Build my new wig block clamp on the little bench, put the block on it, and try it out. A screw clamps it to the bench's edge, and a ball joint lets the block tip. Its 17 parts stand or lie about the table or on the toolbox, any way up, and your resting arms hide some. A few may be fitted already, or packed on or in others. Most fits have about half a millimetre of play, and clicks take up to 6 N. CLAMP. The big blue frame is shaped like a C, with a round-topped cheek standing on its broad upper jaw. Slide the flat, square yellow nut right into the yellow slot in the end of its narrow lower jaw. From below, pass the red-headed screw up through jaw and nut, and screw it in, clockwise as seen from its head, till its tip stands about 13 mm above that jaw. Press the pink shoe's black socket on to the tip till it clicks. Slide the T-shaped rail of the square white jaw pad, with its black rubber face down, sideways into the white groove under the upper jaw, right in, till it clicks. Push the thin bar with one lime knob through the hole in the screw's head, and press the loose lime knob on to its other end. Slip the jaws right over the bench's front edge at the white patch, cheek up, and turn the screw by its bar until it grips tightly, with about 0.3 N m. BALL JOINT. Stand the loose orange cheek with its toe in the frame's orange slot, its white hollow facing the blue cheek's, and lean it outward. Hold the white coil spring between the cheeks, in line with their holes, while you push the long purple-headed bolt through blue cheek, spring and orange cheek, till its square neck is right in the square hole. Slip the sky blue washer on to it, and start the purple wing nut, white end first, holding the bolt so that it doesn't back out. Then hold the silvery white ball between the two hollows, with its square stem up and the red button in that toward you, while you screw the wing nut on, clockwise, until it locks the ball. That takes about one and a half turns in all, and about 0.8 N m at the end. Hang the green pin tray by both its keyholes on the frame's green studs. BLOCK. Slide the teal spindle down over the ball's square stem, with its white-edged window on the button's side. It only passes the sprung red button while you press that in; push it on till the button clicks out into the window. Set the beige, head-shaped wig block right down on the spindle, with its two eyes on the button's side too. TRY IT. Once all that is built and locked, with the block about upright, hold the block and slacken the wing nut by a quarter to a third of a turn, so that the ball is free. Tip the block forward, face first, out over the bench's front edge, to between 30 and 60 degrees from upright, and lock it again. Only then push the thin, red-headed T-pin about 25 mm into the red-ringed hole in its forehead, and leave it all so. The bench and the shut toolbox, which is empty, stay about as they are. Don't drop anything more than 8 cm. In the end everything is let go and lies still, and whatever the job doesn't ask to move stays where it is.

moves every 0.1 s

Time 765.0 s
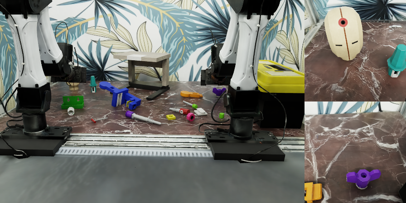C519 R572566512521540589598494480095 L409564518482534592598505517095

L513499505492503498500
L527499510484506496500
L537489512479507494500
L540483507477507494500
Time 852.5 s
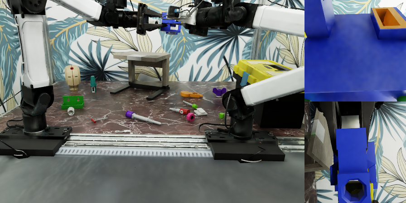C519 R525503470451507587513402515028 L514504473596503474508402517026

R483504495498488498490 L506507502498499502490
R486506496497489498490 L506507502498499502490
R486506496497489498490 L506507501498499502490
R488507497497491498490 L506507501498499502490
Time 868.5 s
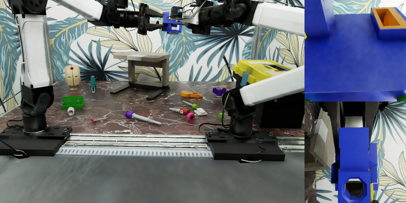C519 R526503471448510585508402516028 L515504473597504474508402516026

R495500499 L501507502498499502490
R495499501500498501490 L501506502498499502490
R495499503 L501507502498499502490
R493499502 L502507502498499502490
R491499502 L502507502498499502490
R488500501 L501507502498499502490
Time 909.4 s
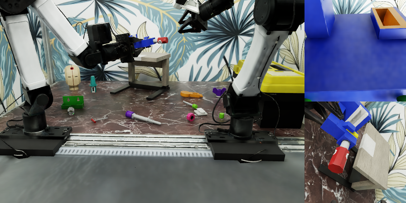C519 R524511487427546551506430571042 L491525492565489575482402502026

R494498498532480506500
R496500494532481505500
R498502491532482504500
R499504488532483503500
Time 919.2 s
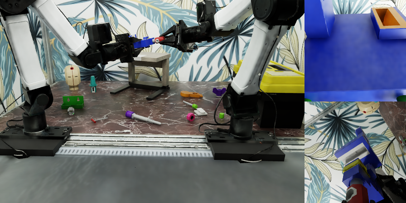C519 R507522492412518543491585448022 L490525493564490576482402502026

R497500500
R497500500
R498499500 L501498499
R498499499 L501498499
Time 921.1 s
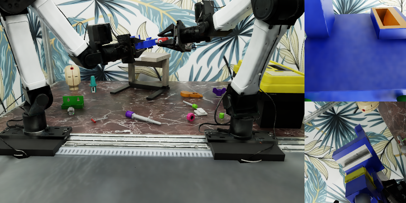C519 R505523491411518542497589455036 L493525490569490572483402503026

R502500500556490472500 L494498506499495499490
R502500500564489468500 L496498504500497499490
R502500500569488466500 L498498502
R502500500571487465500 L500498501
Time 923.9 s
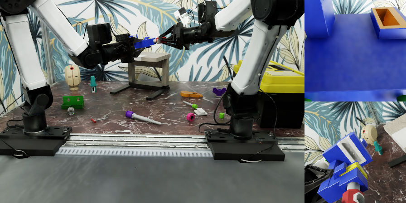C519 R507522492412518544546549574032 L491525492566490574482402503026

R501500498498500500494
R500500499498500500494
R500500499498500500494
R500500501499501500494
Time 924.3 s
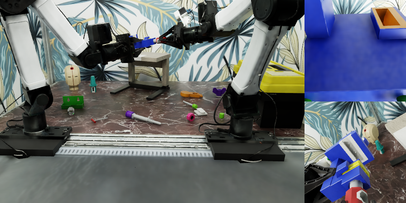C519 R507522492411518543546551573024 L491525492566490574482402503026

R501500501499501500494
R501501502500501500494
R501501502500501500495
R501501502500501500495
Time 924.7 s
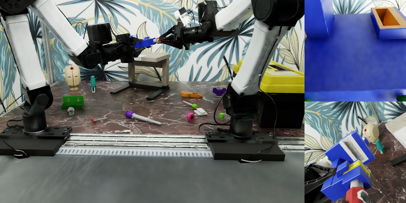C519 R507522491411518543545551573022 L491525492566490574482402503026

R501501502500501500507
hold
hold
hold
R500500501480504510500
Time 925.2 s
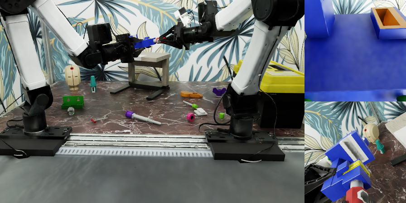C519 R507522491411518543545551573022 L491525492566490574482402503026

R500500501461508520500
R499500501445511528500
R499500502436512532500
R499500502432513534500
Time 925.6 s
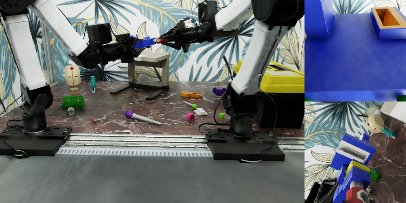C519 R507522491411518542536585539022 L491525492566490574482402503026

R498500502430513535500
R498500502430513536500
R498500502429513536500
R498500502449510526500
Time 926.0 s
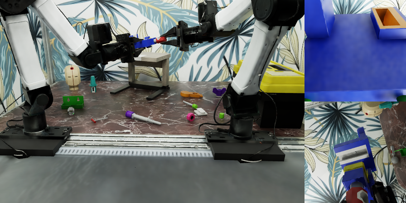C519 R507522491411518542502594465022 L492525492567489574482402502026

R498500502469506516500
R498500502485503508500
R498500502493502504500
R498500502497501502500
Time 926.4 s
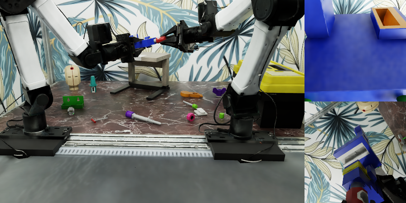C519 R507523491411517542491584447022 L492525492567489574482402502026

R498500502
R499500503
R499500503
R500500502
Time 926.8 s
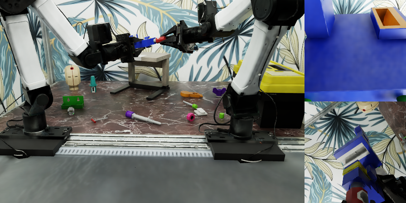C519 R507523491411517542490584446022 L491525492566489574481402502026

hold
hold
hold
R500500501501501499516
R500500501501501499516
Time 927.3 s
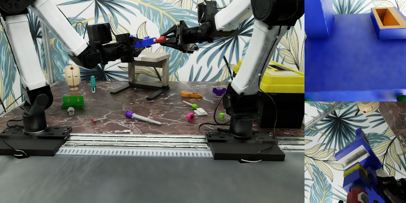C519 R508523492412518545490584446033 L491525492566489574481402502026

R500500500501500499510
R499499497
R498499496 L500502500
R498499496 L500502500
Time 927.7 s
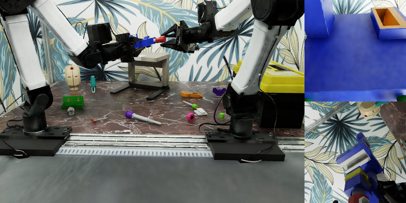C519 R508523493413518546489584447038 L491525492566489574481402502026

R509502488496497500500
R519505479492496499500
R527506468491497495513
R529507460491498492513
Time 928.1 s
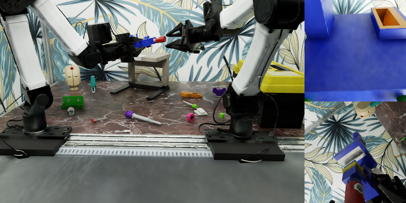C519 R514523489413522545492583444047 L491525492566489574481402502026

R519509463492497492506
R513515461491496490500
R511517458491496487500
R511514460493496488500
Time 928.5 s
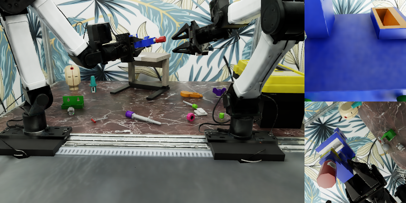C519 R518526479415532541500580439050 L491525492566489574481402502026

R510516463496495484500
R508524467497494481500
R506532477499493477500
R504535484503491476500
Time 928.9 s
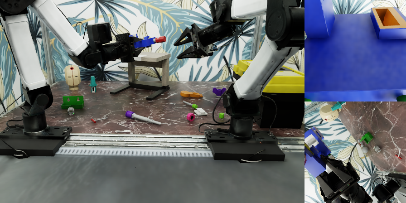C519 R521532469420548536519577440050 L491525492566489574481402502026

R504534490506489475500
R504535495507488475500
R505533495507487476500
R505531495508486476500
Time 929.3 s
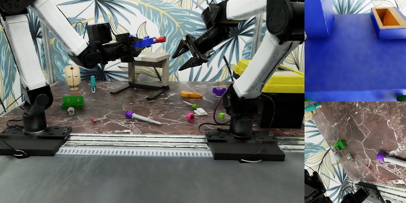C519 R521543468428563529544573448050 L491525492566489574481402502026

R506529494508485477500
R507528493507485477500
R508527493506484478500
R509526492506483478500
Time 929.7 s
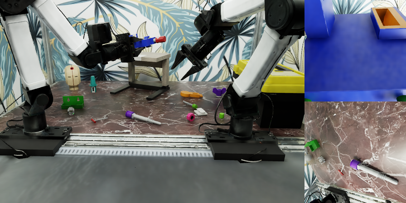C519 R522552466439576523566565462050 L491525492566489574481402502026

R510525491505482478500
R510524490505481478500
R511522490504481479500
R512522489504481479500
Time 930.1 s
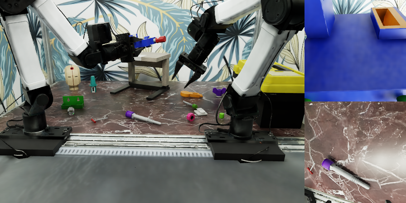C519 R524559464451586516583551480050 L491525492566489574481402502026

R513520489503480480500
R513519488503480480500
R514519488502479480500
R514517488501479480500
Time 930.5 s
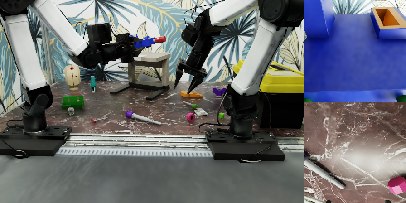C519 R526565461464593511593536500050 L491525492566489574481402502026

R515517488500479481500
R516515488500478481500
R517513487500478481500
R517512487499477481500
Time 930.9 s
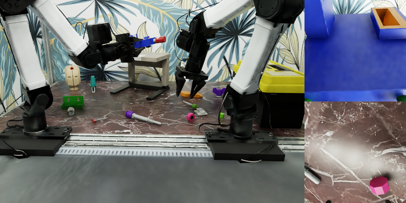C519 R529570459478597506595521522050 L491525492566489574481402502026

R518512488498478481500
R518511488498478481500
R518510488497477482500
R517508488497477483500
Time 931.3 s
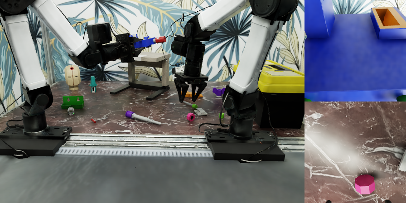C519 R532574457491600503590506544050 L491525492566489574481402502026

R514505490497484487500 L497507508499498509490
R511501491497490492500 L494514516499495517490
R508499493497496495500 L489517522499494524490
R507499493497498496500 L488512525500493527490
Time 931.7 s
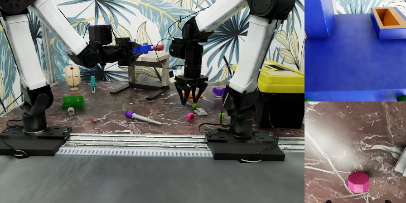C519 R533575457497600502584502554050 L488532496563501578497400504026

R507499493497500496500 L486503523502495528490
R507499493497500496500 L485499521502496527490
R505499494497500497500 L482500518501497528490
R504499495498500498500 L481503516500498529490
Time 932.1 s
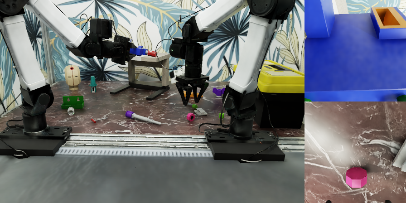C519 R535575456499600500584500554050 L482534504555516582522403504026

R502500497 L478505513499499529490
R501500498 L476505510498499529490
L473503508497500529490
L471501506497501529490
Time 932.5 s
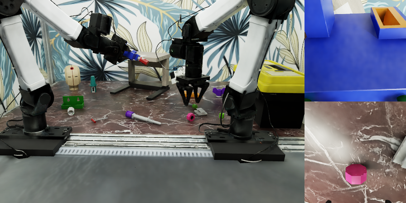C519 R535575455500600499584500554050 L475538508547533582548412507026

L468499503496501529490
L466499500495502529490
L465499496494503529490
L463499493493504528490
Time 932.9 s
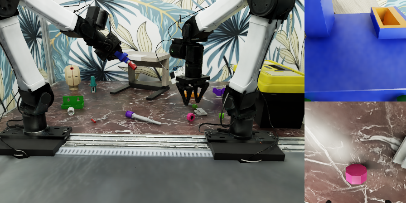C519 R535575455500600499584500554050 L466539509539546580567426510026

L461499488491505528490
L459499484490505528490
L458498479489506528490
L457498475488507527490
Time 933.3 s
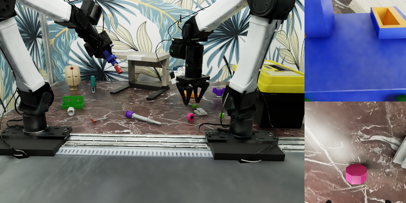C519 R535575455500600499584500554050 L453539507526562574585449512026

L456498470486508526490
L455498466485508526490
L468498470488507519490
L469498466487507518490
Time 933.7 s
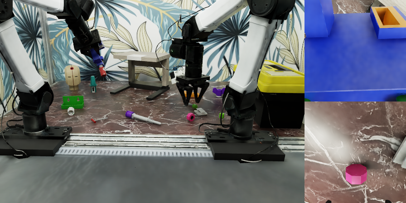C519 R535575455500600499584500554050 L442539501517573566594469511026

L467497463485508518490
L470496467487506515490
L469493463487506515490
L471494460486507514490
